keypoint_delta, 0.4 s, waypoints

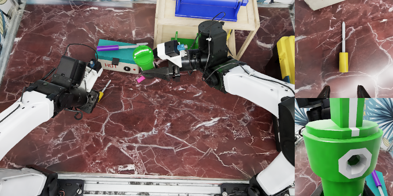R 2 607 371, -99 15 -1, -5 -23 97, 40. L -175 752 335, 19 90 38, 89 1 -46, 37. Camera 822, 1 91 41, 100 -1 0

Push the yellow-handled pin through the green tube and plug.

R500500500498491539502509461 L507531518504500494496501498
